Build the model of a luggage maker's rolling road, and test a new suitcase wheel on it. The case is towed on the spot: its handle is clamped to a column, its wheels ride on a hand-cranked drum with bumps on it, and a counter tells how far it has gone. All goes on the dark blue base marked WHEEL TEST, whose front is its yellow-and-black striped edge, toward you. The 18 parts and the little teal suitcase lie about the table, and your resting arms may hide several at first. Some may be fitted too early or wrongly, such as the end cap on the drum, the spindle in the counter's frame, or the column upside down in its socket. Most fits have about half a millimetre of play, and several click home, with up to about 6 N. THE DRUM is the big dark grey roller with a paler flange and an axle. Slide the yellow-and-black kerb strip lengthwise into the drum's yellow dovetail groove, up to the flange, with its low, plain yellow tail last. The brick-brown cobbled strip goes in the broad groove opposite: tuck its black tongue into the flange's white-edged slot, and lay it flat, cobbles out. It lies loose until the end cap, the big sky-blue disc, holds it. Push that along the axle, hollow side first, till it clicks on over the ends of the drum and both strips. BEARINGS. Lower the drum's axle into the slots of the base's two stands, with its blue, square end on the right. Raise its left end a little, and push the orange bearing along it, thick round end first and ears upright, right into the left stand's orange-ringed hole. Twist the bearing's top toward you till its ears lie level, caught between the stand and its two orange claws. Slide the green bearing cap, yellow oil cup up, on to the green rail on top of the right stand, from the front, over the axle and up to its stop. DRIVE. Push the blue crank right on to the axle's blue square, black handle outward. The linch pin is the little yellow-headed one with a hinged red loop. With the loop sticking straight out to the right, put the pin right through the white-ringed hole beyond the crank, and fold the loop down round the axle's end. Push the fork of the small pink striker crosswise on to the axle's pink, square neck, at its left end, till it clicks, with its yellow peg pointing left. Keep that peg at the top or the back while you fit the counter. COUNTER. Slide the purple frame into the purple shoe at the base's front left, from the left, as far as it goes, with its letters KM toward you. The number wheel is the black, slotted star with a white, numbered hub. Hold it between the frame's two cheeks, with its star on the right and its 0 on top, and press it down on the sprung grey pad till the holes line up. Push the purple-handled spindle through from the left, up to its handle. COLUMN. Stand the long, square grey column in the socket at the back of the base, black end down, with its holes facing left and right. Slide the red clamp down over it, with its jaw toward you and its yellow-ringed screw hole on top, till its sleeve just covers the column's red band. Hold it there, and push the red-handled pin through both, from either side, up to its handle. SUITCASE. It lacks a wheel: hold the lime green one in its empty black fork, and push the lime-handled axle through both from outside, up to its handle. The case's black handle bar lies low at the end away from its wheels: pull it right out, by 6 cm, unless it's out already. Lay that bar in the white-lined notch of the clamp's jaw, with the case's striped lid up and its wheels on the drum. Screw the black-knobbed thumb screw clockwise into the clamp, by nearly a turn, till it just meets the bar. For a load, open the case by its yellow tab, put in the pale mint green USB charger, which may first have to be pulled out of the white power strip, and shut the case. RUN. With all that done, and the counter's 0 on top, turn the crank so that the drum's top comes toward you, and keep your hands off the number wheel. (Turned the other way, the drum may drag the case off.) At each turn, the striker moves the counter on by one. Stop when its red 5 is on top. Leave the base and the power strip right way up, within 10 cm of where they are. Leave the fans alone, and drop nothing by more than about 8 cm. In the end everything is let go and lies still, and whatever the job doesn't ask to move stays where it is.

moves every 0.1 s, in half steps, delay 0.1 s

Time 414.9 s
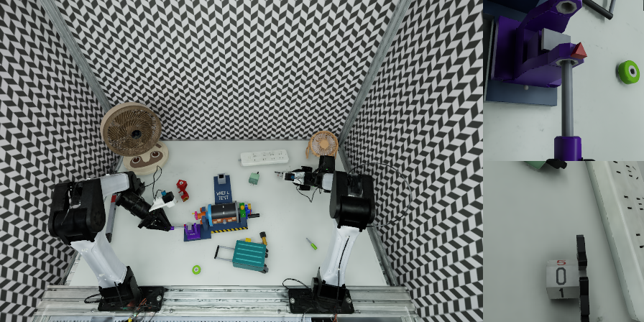C551 R553711396437556553512439578023 L434702329571564470512447416012

R486498528508500499500
R486500525508498499500
R484500525508498499500
R482502525508498497500
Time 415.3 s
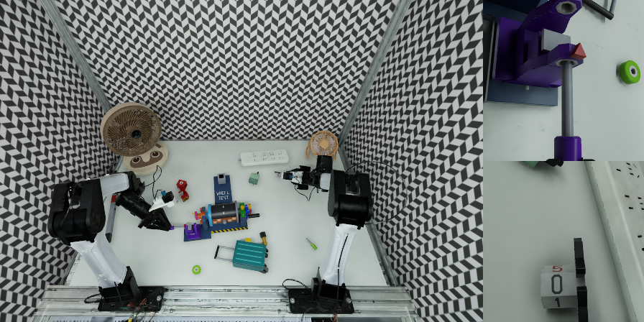C551 R552713398437556554512439578023 L434702329571564470512448416012

R483498523508498497500
R487494520508498499500
R493490517508498499500
R495490517508498499500
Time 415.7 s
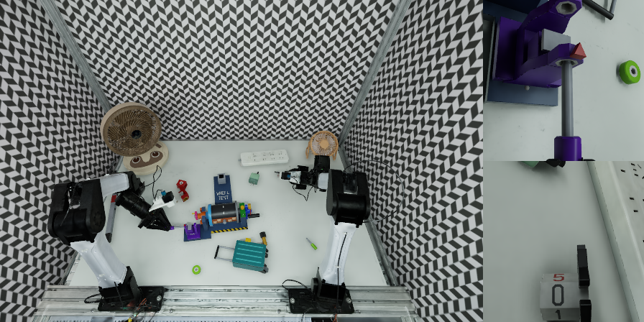C551 R550714399437556554512439578023 L434702329571564470512448416012

R494492515508498499500
R494492515508498499500
R494494511506498499500
R493496507
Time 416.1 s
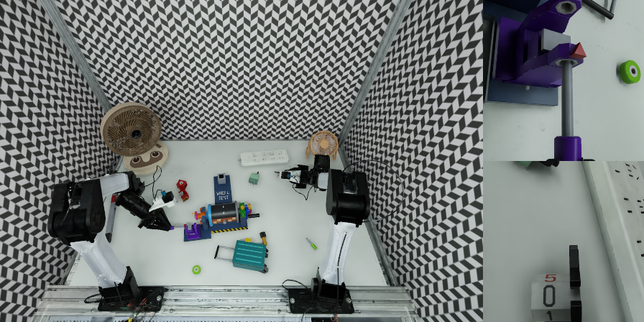C551 R550713400437555554511437577023 L434702329571564470512448415012

R497496505
hold
hold
hold
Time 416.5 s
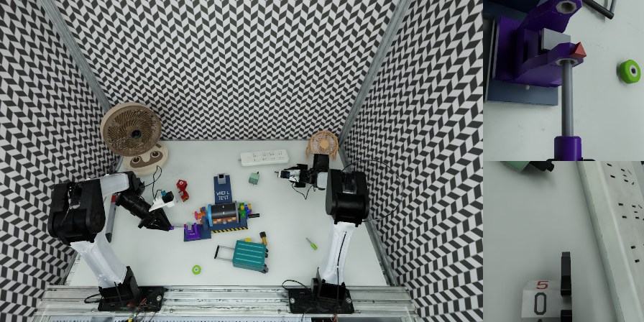C551 R549712401437555555511436576023 L434702329571564470512448415012

hold
R500502500500500500477
R500502500500500500477
R500500500500500500493
hold
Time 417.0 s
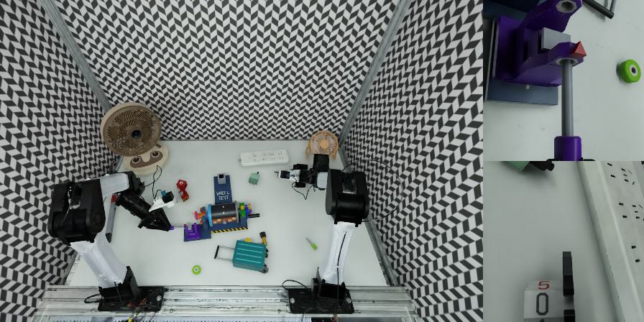C551 R549713401437555555511436576005 L434702329571564470512448415012

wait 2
R500476500
R500450500
R503410506
R504370510
R495336509502502500496
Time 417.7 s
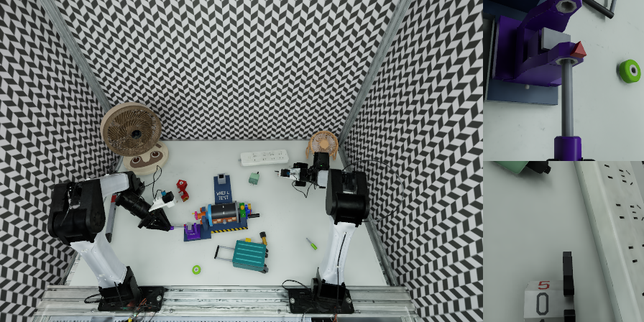C551 R550709402436556553511438578005 L434702329571564470512448415012

R488324500500502500496
R461366484484508500496
R435412472470514503496
R430456464462516504496
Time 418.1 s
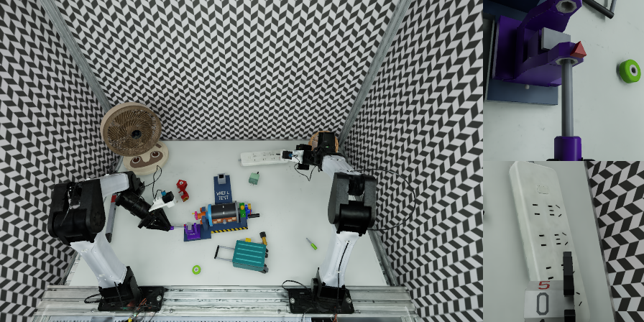C551 R547685406438555556512435576005 L434702329571564470512448415012

R427478463458522503496
R434480468460528500496
R448474476469528499496
R443472474473530498496
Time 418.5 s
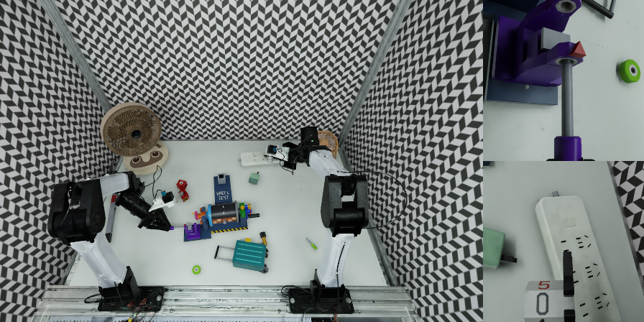C551 R533685402441565548517453586005 L434702329571564470512448416012

R441474473473532498496
R450472475477532497496
R443468472479534497496
R443472470479536497496
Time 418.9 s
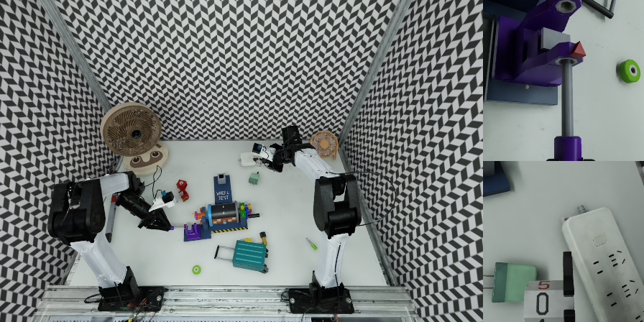C551 R522687398448573543526466590005 L434702329571564470512448416012

R447474472481536497496
R444474468485538496496
R444478466485540496496
R448482466487540496496
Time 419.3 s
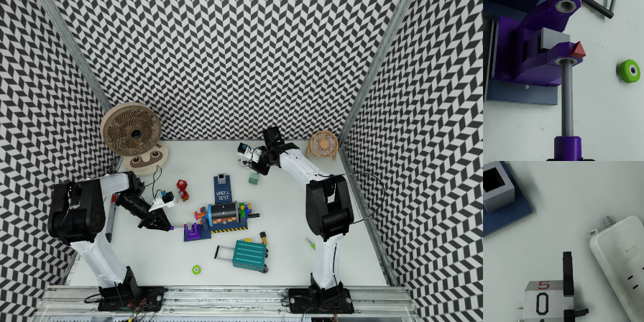C551 R510688393456580541538475589005 L434702329571564470512448416012

R445478462491542497496
R447478462493544497496
R449480461493546497496
R449474457498546498496
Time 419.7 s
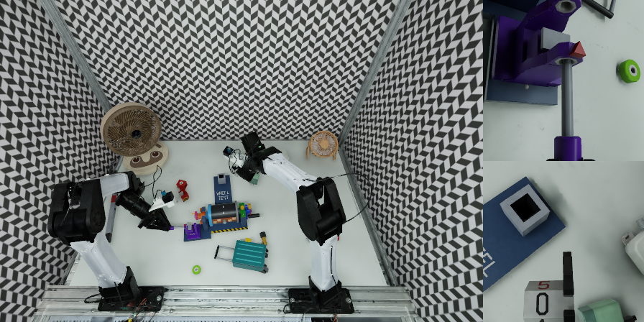C551 R498690386465584541551480584005 L434702329571564470512448416012

R451474457502548498496
R452478455502548498496
R456476452504548499496
R458474452508548501496
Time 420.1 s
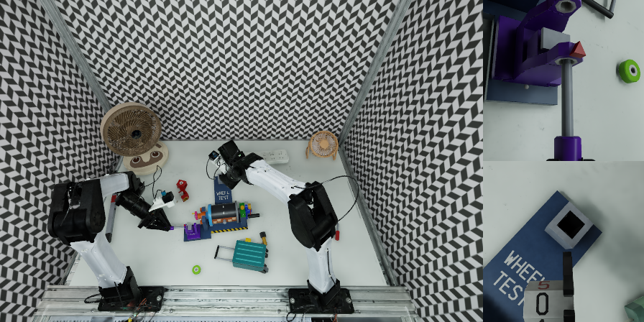C551 R486688377474585545564480574005 L434702329571564470512448416012

R460480452510548500496
R463480447512548502496
R464476449515548506496
R468474448517546507496
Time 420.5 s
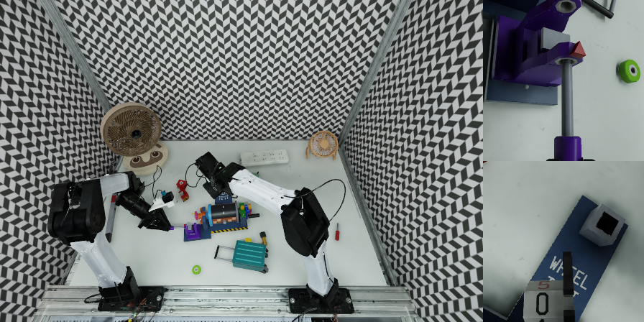C551 R475686366481583552576479561005 L434702329571564470512448416012

R472472448520544509496
R474470447524544510496
R476468449524542512496
R476466447527540516496
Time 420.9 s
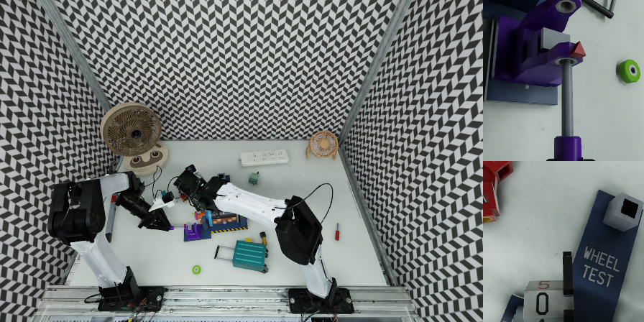C551 R467683355486579560586479547005 L434702329571564470512448416012

R478464447529538518496
R484464450529536518496
R484464448530534522496
R486464448530532524496
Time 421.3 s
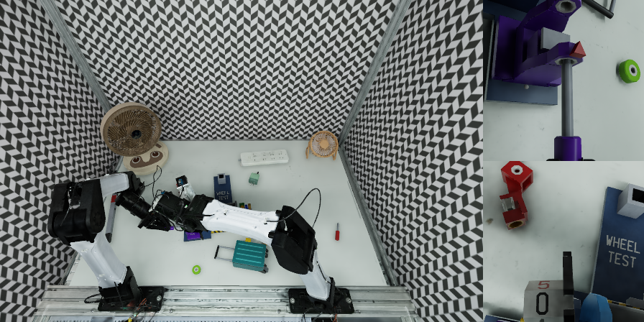C551 R460680343488571569593483533005 L434702329571564470512448416012

R489466453530530524496
R490482449530528526496
R492496447531526528496
R497502456528524524496
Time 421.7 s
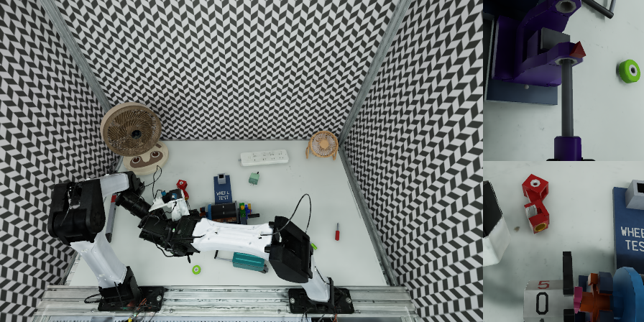C551 R455678332486562577597493523005 L434702329571564470512448416012

R505526479523518515496
R510540502518516509496
R516548514515512504496
R512542514513510504496
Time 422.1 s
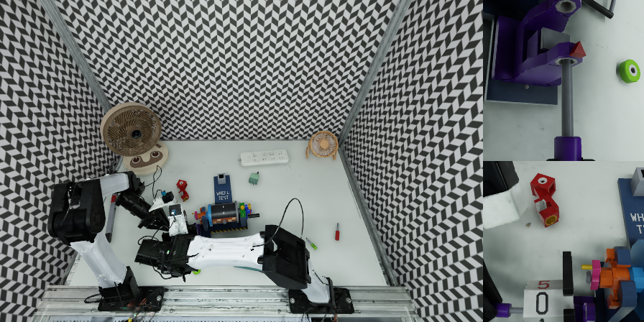C551 R453683325486556582598499518005 L434702329571564470512448416012

R510522515512508502496
R511514517506508501496
R515512518502508500496
R517516518500508498496
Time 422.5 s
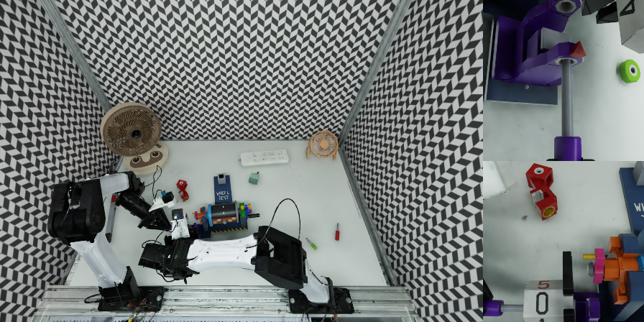C551 R453689326486555582599500516005 L434702329571564470512448416012

R516520514495506497496
R516520514495504495496
R518518513489504494496
R518518511485504494496
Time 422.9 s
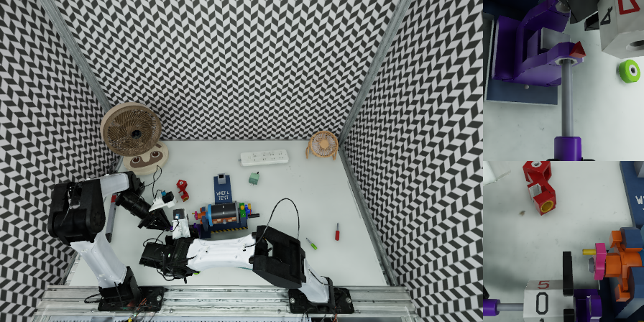C551 R453691326487558581599501515005 L434702329571564470512448416012

R518516511485504492496
R516512510485504494496
R513506508491502493496
R513504508495502495496
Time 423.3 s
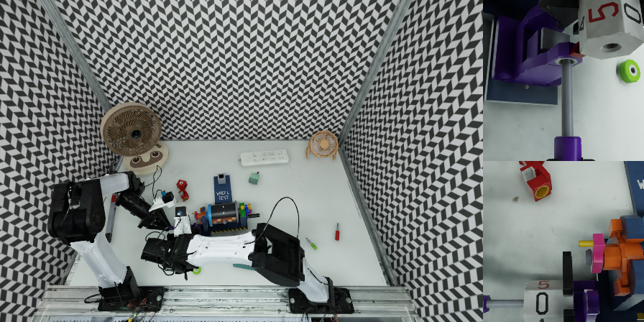C551 R454694327488564576599501515005 L434702329571564470512448416012

R513500508
R514498510
R514496512
R514496512501504496496
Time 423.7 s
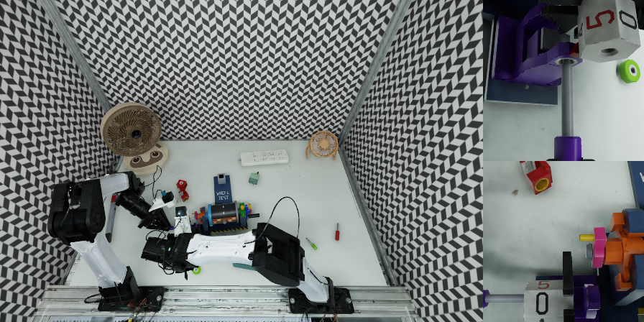C551 R454694326488566574599501515005 L434702329571564470512448416012

R512496510
R509496507
R507496503
R505496503
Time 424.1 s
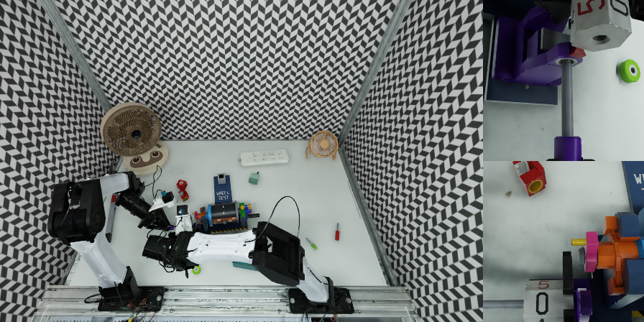C551 R455695327489566574599500514005 L434702329571564470512448416012

R505496503
R504496501
R502496502
R502496502
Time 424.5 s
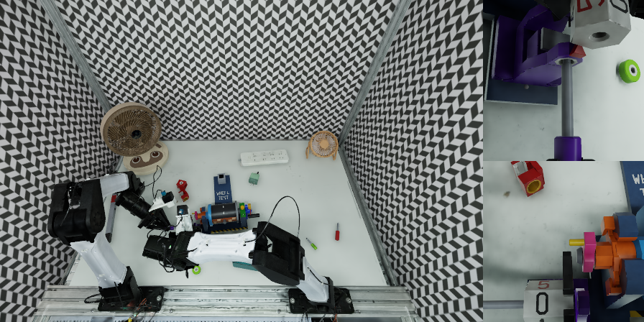C551 R455694327490566574599500514005 L434702329571564470512448416012

hold
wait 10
R498498500498500500496
R500498502494500499496
R500496502490498500496
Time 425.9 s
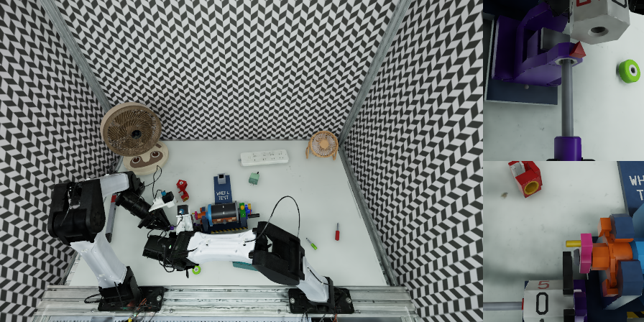C551 R456694328491566575599499513005 L434702329571564470512448416012

R498496502488498500496
R497500496488496500496
R497502492488496500496
R499504492490496500496
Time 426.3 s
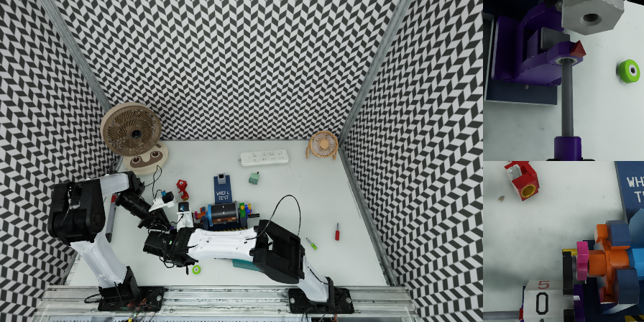C551 R456694329491568573599499512005 L434702329571564470512448416012

R497506492490496500496
R497504492492496501496
R497504492492496501496
R499502492494496499496
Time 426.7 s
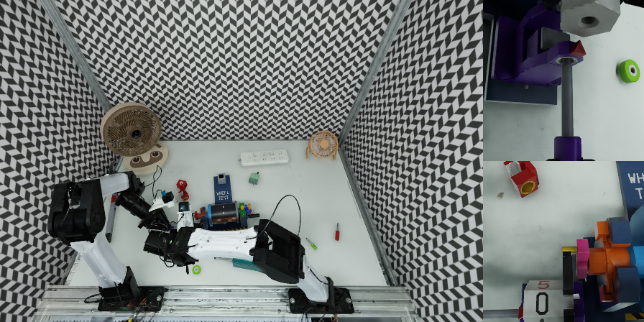C551 R456694329491569572599500512005 L434702329571564470512448416012

R497502492494496501496
R497502492494496501496
R497502492494496501496
R499502494494496499496
R499500496
hold
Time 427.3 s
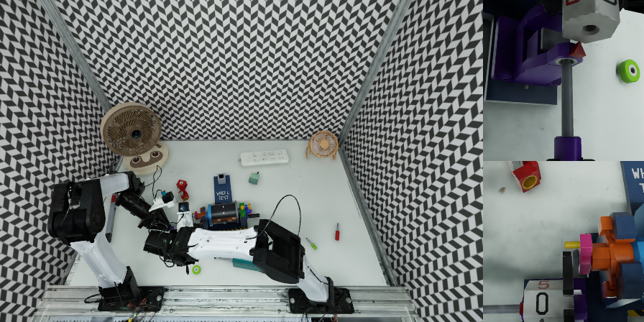C551 R456695328491570571599500513005 L434702329571564470512448416012

hold
R500496498
R500494500
R500494500
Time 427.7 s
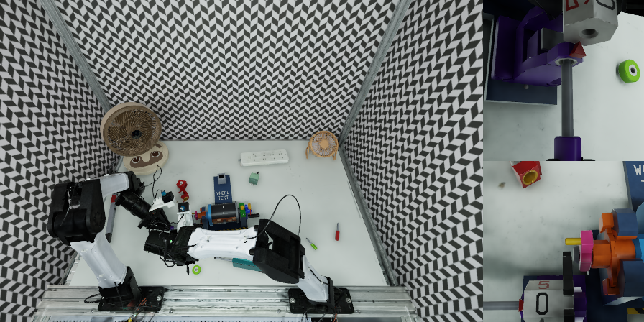C551 R456695328491571570599499514005 L434702329571564470512448416012

R500494500
R498494500
R498496500
hold
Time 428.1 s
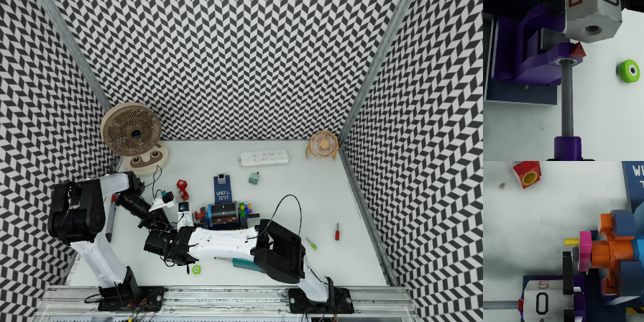C551 R456695328490571570599499514005 L434702329571564470512448416012

hold
R498502500
R500504500
R500506498
R500508498
R500508498
R500508500
R500508500
R500508500
R500508500
R502508500
R502508500
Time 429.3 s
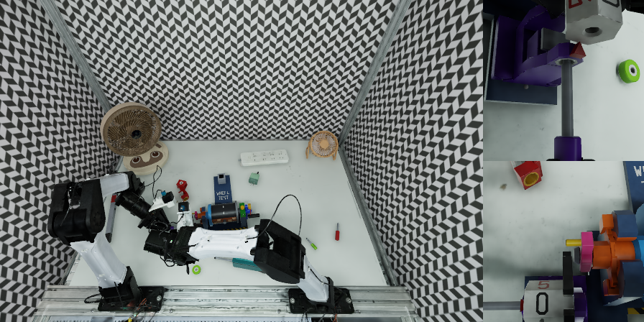C551 R456695328490571570599500514005 L434702329571564470512448416012

R502506500
R502504500
R502504500
R502504500
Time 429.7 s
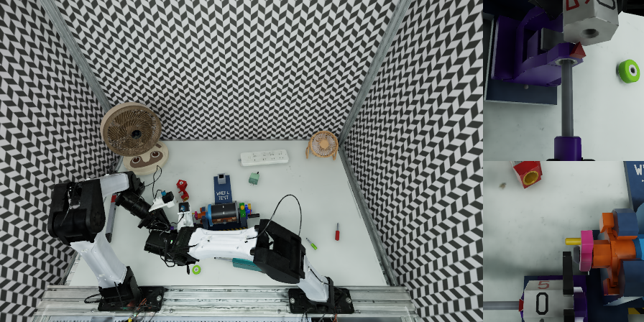C551 R456695328490571570599500514005 L434702329571564470512448416012

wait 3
R500504502
R500504502
R500508502
R500512500
R500518500
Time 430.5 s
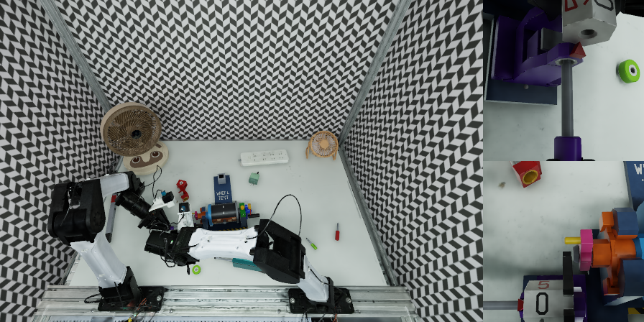C551 R456696328490571570599500514005 L434702329571564470512448416012

R498520500
R498518502
R498520500
R500524500
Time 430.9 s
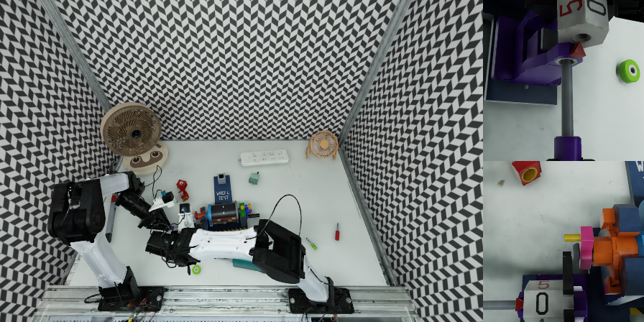C551 R456697328490571570599501514005 L434702329571564470512448416012

R500524500
R500524502
R498520502
R498520500
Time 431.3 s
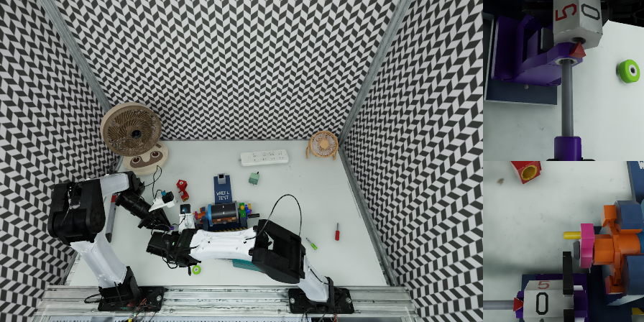C551 R456698328489571570599501514005 L434702329571564470512448416012

R500518500
R500518500
R500518500
R500518500
R500518500
R500516500
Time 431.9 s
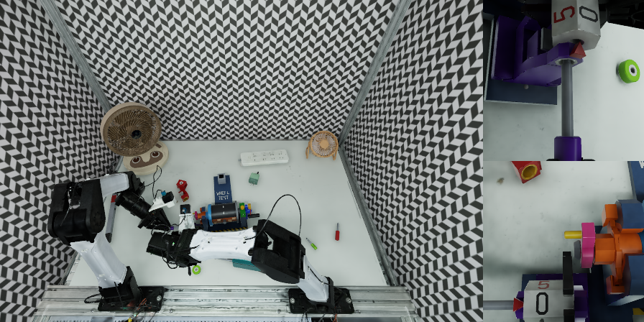C551 R456699328489571570599501514005 L434702329571564470512448416012

R500510500
hold
hold
hold
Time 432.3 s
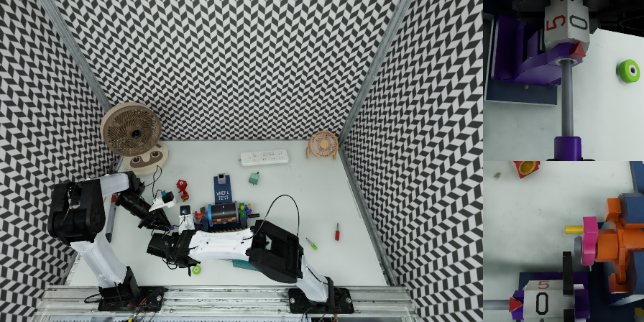C551 R456700328490571570599500514005 L434702329571564470512448416012

L502500500
L504500501
L506500501
L509500503
L510500502
L512500502502498500490
L517500503
L521500503
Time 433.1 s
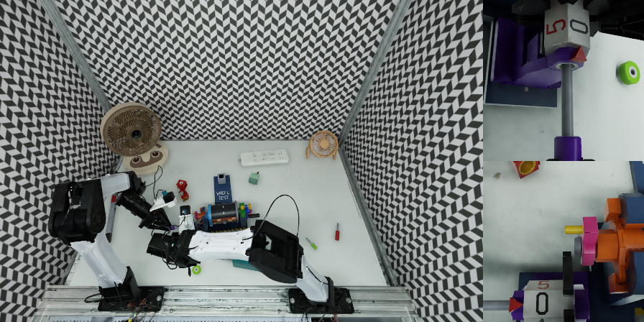C551 R456700328490571570599500514005 L434702329570564470512447416012

L523500505
L525500502
L525500502
L525500502
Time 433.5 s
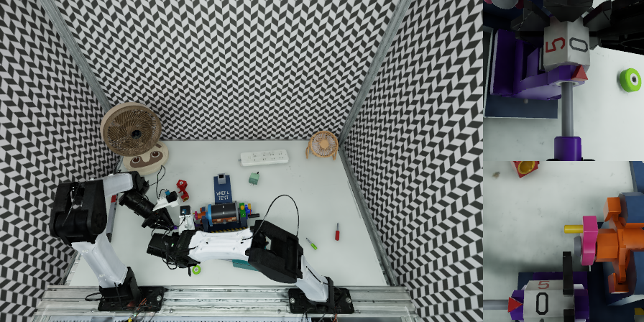C551 R456701328490571570599500514005 L437702330570564470512448416012

L521500503
L519500503
L516500501
L516500501
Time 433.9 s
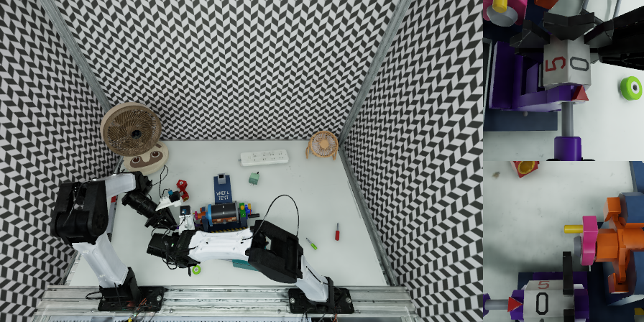C551 R456701328490571570599500514005 L439702330570564470512447416012

L516500501
L516500501
L516500501
L514500502
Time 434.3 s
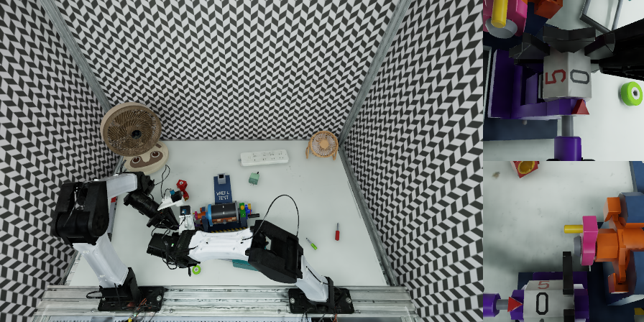C551 R456701328490571570599500514005 L441702330570564470512447416012

L514500502
L514500502
L516500501
L519500503
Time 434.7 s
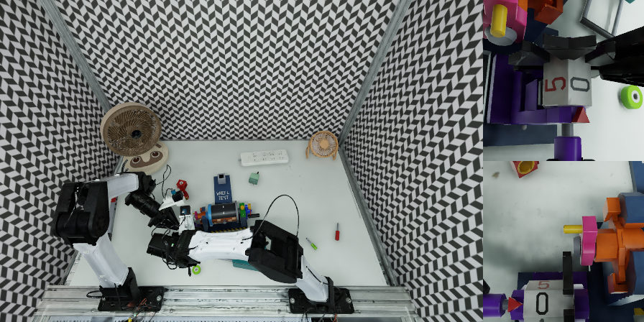C551 R456701328490571570599499514005 L442702330570565470513447416012

L521500503
L523502505
L500500500500500500490
hold
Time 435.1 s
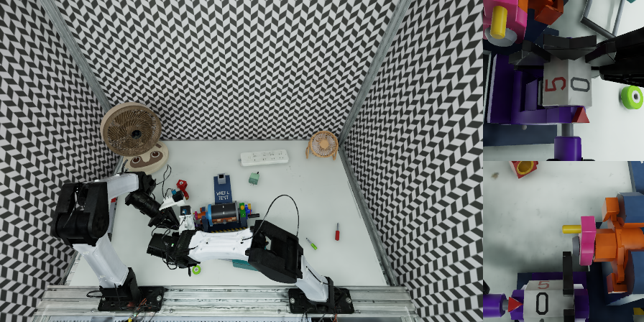C551 R456701328491571570599499514005 L442702330570565470513448416012

hold
hold
L508498501502500498490
L512496502505500493490
L517496503507500491490
L519496505507500493490
L523496505505500493490
L525494506507500491490
L530492508506500489490
L531490507508500487490
L534488509508500485490
L500500500500500500490
hold
hold
hold
L509498503502500498490
L513496504505500493490
L519494505507500491490
L519494505507500491490
L521494507507500491490
L525494506507500491490
L528490508507500491490
L532488509508500489490
L534488511508500487490
L500500500500500500490
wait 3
L508498501502500498490
L513494504505500493490
L519492505507500491490
L521492505509500491490
L523492506509500491490
L527492506509500491490
L530490508506500489490
L534488509508500487490
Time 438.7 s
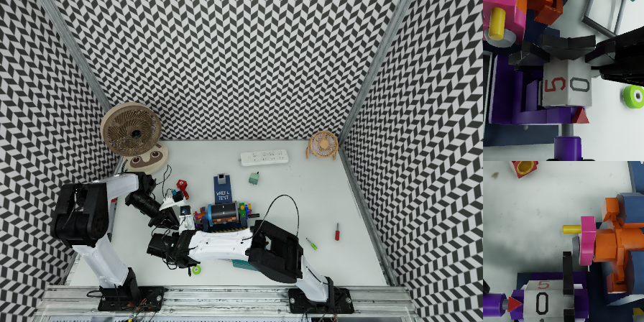C551 R456701328491571570599499514005 L442702330569566471513449415012

L536486511508500485490
L500500500500500500490
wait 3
L508498501501500496490
L512494502503500493490
L519492505505500491490
L521492505506500489490
L525492506506500489490
L527492506506500489490
L530490508506500487490
L534488509508500487490
L536484511508500485490
L540482512509500482490
L500500500500500500490
hold
L500498500
hold
L506496501501500496490
L512494502505500493490
L517492503507498491490
L519490505506498489490
L523490506506498489490
L525490506506498489490
L530488508506498487490
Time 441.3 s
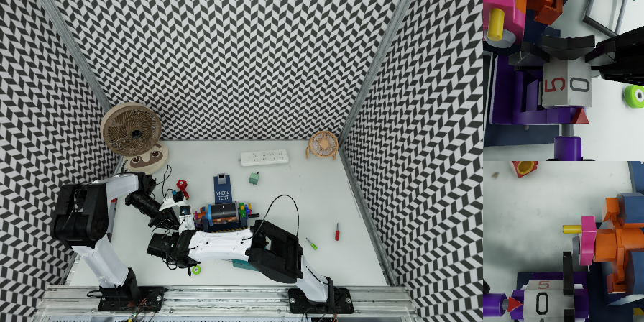C551 R456701328491571570599499514005 L442702330569567471513450414012

L532486509508498485490
L536484511508500485490
L540482512509500482490
L543480514509500480490
L500500500500500500490
hold
L500498500
hold
R500500500
R500500502
R500500502500500500514 L500498500500500500514
R500500500500500500512 L500498500500500500509
R502500502500500500509 L500498500500500500507
R509498503
R511498504503502495500
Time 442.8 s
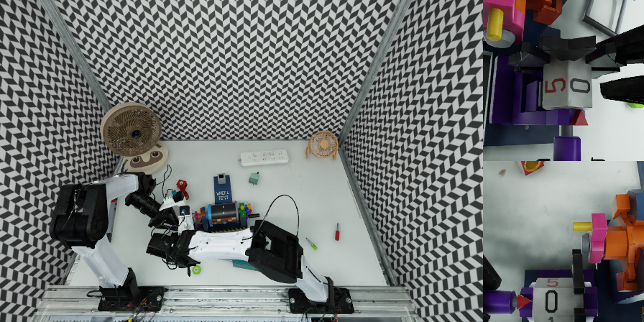C551 R455701328488571569599501515016 L442702330569567471513450414021

R511498504503502495500
R511498504503502495500
R510498502503502495500
R510498502503502495500
R509498503
R507498503
